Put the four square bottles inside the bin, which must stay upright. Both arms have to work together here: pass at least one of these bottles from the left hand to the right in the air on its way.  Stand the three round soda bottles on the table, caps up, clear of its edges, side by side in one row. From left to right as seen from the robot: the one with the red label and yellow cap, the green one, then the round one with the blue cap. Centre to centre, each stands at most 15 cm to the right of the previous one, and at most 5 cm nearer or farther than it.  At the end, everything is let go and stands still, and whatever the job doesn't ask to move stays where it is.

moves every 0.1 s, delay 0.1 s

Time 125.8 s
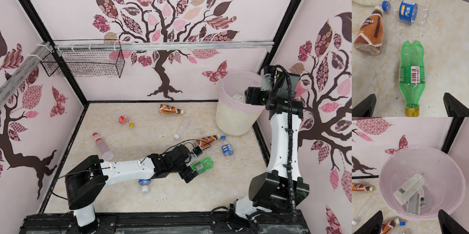C551 R587627390495552585600506502073 L522696339560573533548500413089

hold
L505510501
L510518502
L514528504
L515529505
L516520506502501498500
L516511507502500496500
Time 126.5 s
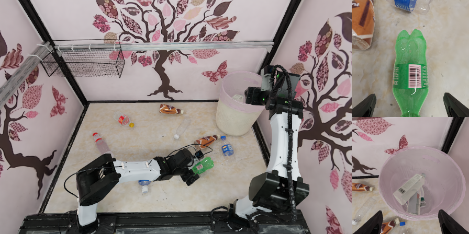C551 R587627390495552585600506502073 L524708339557576531548500412089

L515505508503500495500
L514502508503500495500
L513501507502500496500
L511499506502500497500
L510499506502500497500
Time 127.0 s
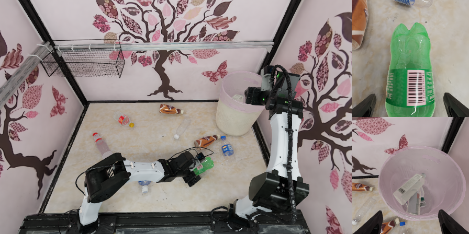C551 R587627390495552585600506502073 L527714340558575532548500412089

L510499506502500497500
L510500505501500497500
L510501505
L509498504
L508495504
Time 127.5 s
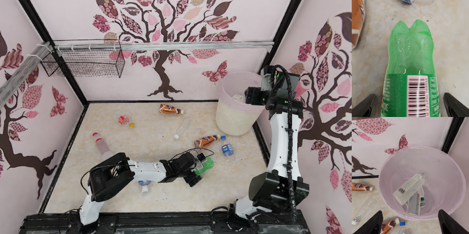C551 R587627390495552585600506502073 L528717340559574532548500412089

L507493504
L507493504
L507493503501501498486
L505495503501501498486
L503498501501501499492
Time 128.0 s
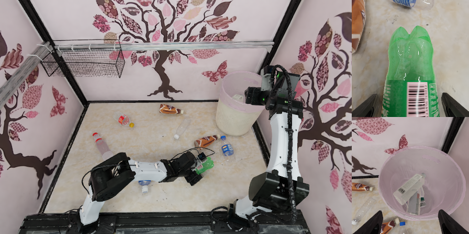C551 R587627390495552585600506502074 L529715341560573533548500412080

hold
hold
L499502500
L499501500500500501468
L499500500500500501468
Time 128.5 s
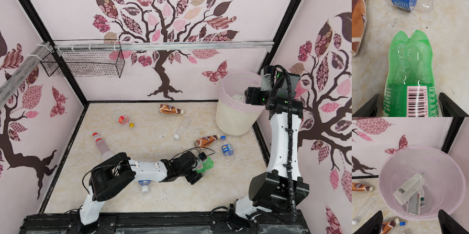C551 R587627390495552585600506502074 L530715342560572533548500412069

L499500500500500501483
L499500500500500501487
L499500500500500500487
L499500499500500500487
L499500500
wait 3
L500494499
L500488499
L500473500
L499459500
L497437502505501495490
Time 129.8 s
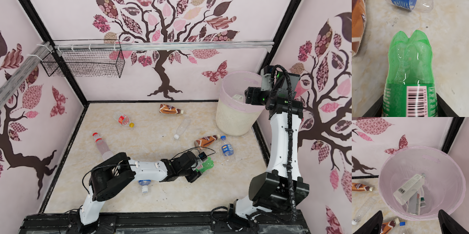C551 R587627390495552585600506502074 L530715341559574532548500412057

L497417505510502490490
L490409510515504490490
L483412513517505495490
L470430518517506505490
L462445521517506514490
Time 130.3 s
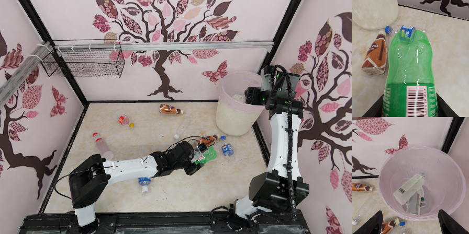C551 R587627390495552585600506502074 L528687343567564538544508410057

L459458520516507520490
L457466518514507524490
L455472515512508526490
L453476514511508527490
L451477513510508528490
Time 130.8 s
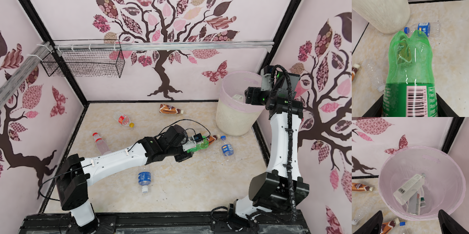C551 R587627390495552585600506502074 L516673352555571544531532411057

L450476512510507528490
L450475512509508528490
L449477512508508528490
L448480513507507529490
L448483513506507530490
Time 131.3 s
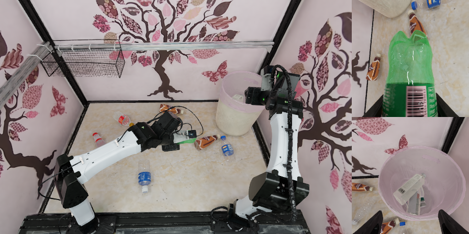C551 R587627390495552585600506502074 L502664358536579549510549413057

L448487512505507531490
L449491512504508532490
L448493513502507532490
L449492514502507532490
L450491515502507532490
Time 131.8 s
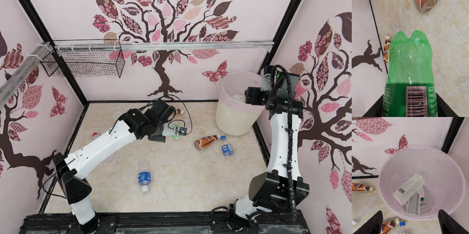C551 R587627390495552585600506502074 L488657364516583554487556418057

L450491514501507532490
L452493515500507532490
L454495516499507532490
L456500519498506532490
L458504521496506533490
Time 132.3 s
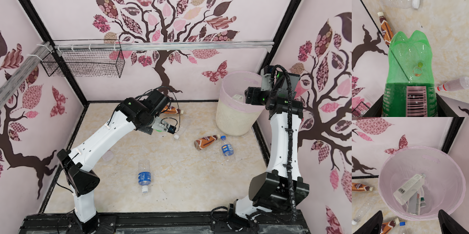C551 R587627390495552585600506502074 L472652373490582557459549423057

L462514524495505533490
L465521526494505532490
L471529525493504529490
L477532524493503525490
L482532523494502522490
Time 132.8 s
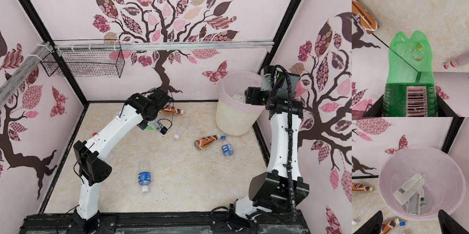C551 R587627390495552585600506502074 L463659383468578554442529424057

L486533521495501519490
L489534520496500516490
L490535519496500514490
L490525514498499511490
L491526513498499509490
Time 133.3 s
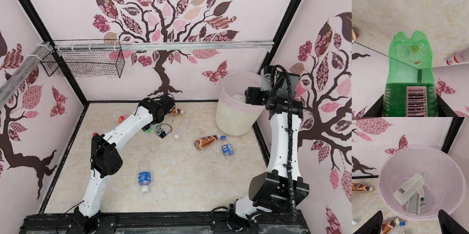C551 R587627390495552585600506502074 L460677391453574548435508424057

L491528511498499509490
L492533511498499509490
L491531508497498509490
L490530504497498508490
L490525501498498506490
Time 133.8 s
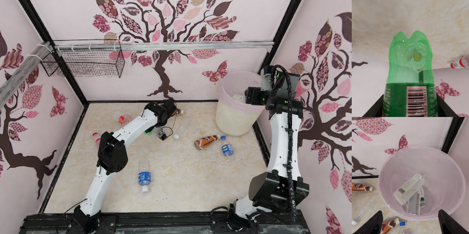C551 R587627390495552585600506502074 L461688396448571547434502424057

L490521500499498505490
L490515499499499504490
L491513499500499504490
L491512499499499504490
L491509499500498503490
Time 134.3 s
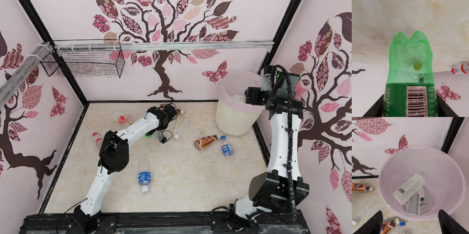C551 R587627390495552585600506502074 L460696396447571546434500425057

L491506499500498503490
L490508497499498504490
L489508497499498504490
L490509497499498504490
L489510496498498504490
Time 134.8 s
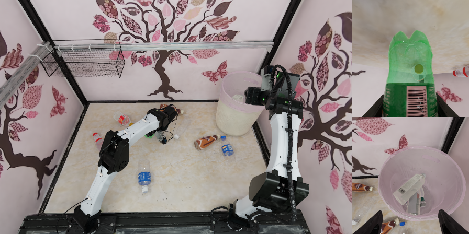C551 R587627390495552585600506502074 L461698397447571547434502425057

L490507497498498504490
L490505496498498504490
L489504496498498504490
L489505496498498504490
L489505496498498504490
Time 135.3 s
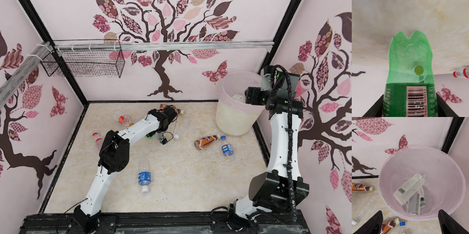C551 R587627390495552585600506502074 L461699397448571547434502425057

L489504496498498504490
L490503497498498504490
L493502497499499503490
L496502497
L498502497
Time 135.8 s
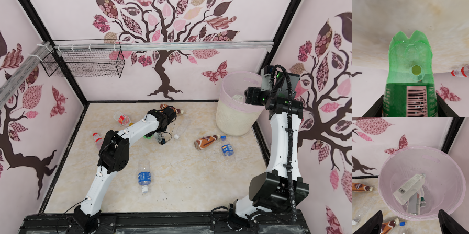C551 R587627390495552585600506502074 L458700396445570546435499424057

hold
hold
hold
hold
L501499499499500500533
L501499499500500500533
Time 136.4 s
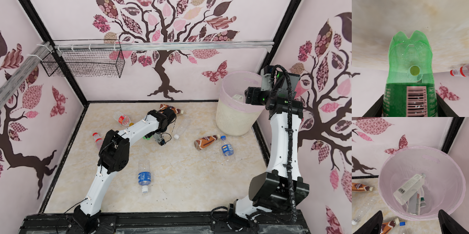C551 R587627390495552585600506502074 L458700396444569546436498424062

L501499500500500500523
L502499501
L502499501
L502499501
R494507495497500499500 L503497501
R489515490493500498500 L504495500
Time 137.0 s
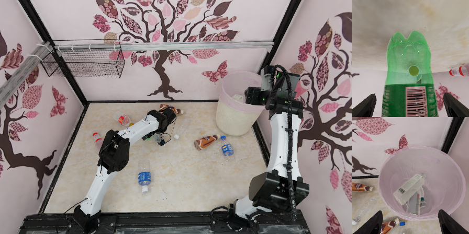C551 R587627390495552585600506502074 L457700396444569545436497423089

R482526482488499496500 L505492499
R476534475484499495500 L505491497
R478529473485499495500 L504493496
R479528471484499494500 L505492495
R481531470483499493500 L506491495
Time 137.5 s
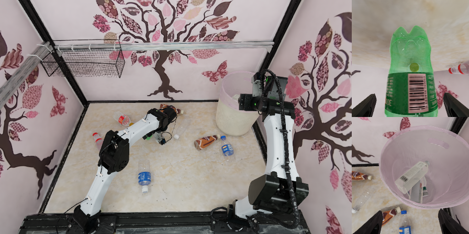C551 R582635387497562578600502502074 L458697395444569545436499423089

R479536469481499492500 L506488496
R480541468480498492500 L507486495
R482542469479499492500 L507486493
R485539471481499492500 L507487492
R486540473480499491516 L509482488499500501500
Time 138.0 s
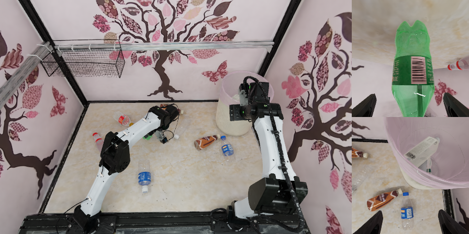C551 R573649379500578563600495506074 L462691394445569546436500423089

R487543474479499491516 L511478485500501501500
R489543476480500492509 L511476485501501500500
R492548479478500492500 L512471484505500499500
R494551481477501492500 L511464483509499496500
R495549482478501492500 L510459485511498495500
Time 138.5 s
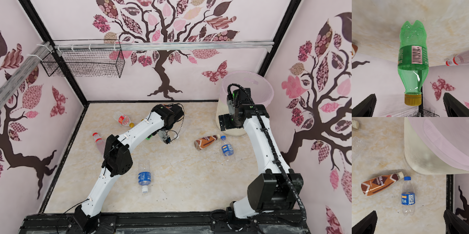C551 R567662374507588546598486511089 L467684389446569548435502424089

R497550483478502492500 L505454489514496492500
R500550484478502491500 L500451493516493490500
R502547485479502491500 L496454496517492489500
R504549486479502491500 L491459501518489488500
R506549486478502491500 L488464504518487487500
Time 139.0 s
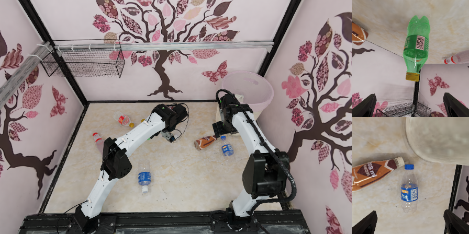C551 R566680373515596525597481515089 L470674386448566555439517422089

R506540487481502493500 L489472505515488489500
R507534487483502493500 L485476508515486488500
R507527487486502494500 L481476511517484486500
R505516488489502495500 L477476514519481485500
R503509488492501496500 L476476515520480483500
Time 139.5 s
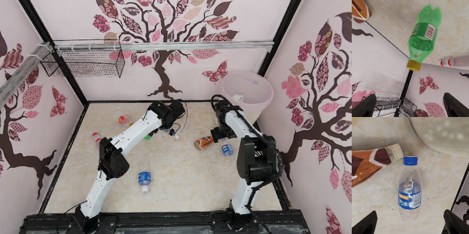C551 R568694372522597508596477516089 L466670388447564556455534418089

R502502489494501497500 L476476516521479483500
R502499489495500498500 L477476516522479482500
R501499489495500498500 L477476516522479482500
R501500489495500498500 L477479516522480482500
R501499490495500498500 L478480517522480482500
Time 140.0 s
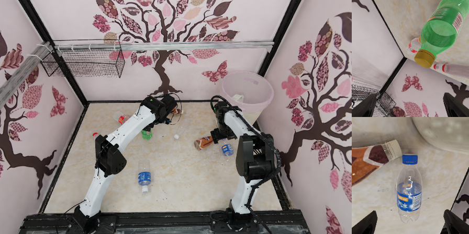C551 R568696372524597505596476517089 L457668393443563553482553417089

R500499493496500499500 L478481517522480481500
R499499496 L479481516522479481500
L479482516522479481500
L481483516522479481500
R500502501 L483490515520480481500
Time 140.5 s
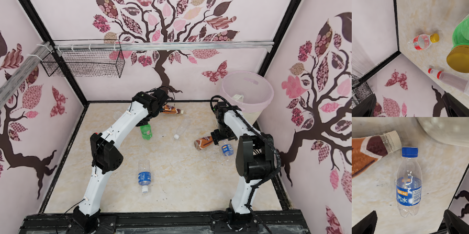C551 R568695370525597502595475517089 L448665398440562551513570430089

R500502502 L486496515519480481500
L488502516518481481500
L490505516518481481500
L492508515517481480500
L494509515517481480500
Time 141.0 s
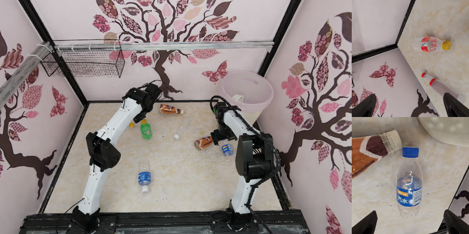C551 R568696370525597501595475517089 L441664402440563549541577451089

L495508515518481479500
L496507513518481479500
L497506512518480479500
L497506511518480480500
L498506510518480480500
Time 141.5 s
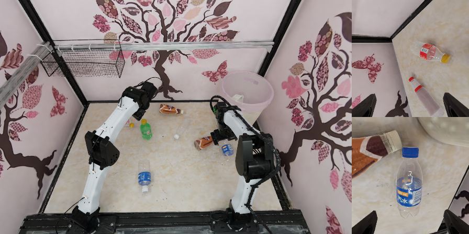C551 R568696370525597501595475517089 L437666404442567547565572477089

L498506508517480481500
L499507508517480481500
L500508506517479482500
L500509505517479482500
L500510502517478483500
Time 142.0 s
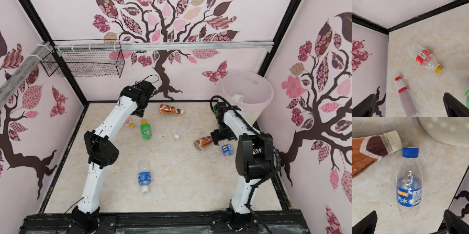C551 R568696370525597501595475517089 L436668405444569546580560507089

L500510500516478483500
L500503502514483487500
L500497503511489490500
L500496504507494494500
L500496504505497495500
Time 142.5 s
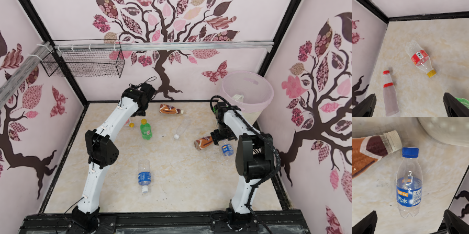C551 R568696370525597501595475517089 L436672404444571543583548530089

L500495504504498497500
L500495504504499497500
L499495503503499498500
L499496503502500498500
L499496501
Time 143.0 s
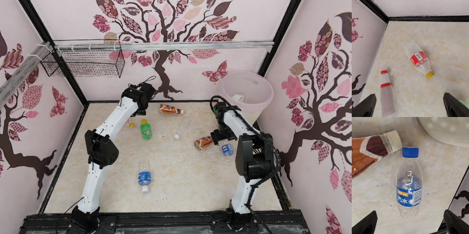C551 R568696370525597501595475517089 L436672404445571544583544533089

L500496500
L501496500
L501496499
L500496499
L500496499
L500496499
L500496499
L500496499
L500497499
